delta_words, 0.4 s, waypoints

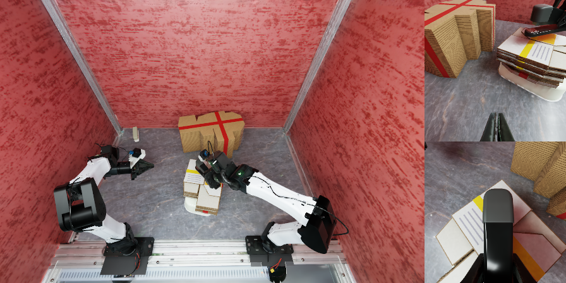R -11 695 404, -45 74 50, 74 0 67, 26. L -283 724 460, 86 38 33, 37 -2 -93, 0. Camera 891, 1 76 65, 100 -1 0

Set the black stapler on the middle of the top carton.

R left 25 down 12 near 3 tipaway 4 ccw 2 tipleft 4 close 14 L right 0 tipaway 0
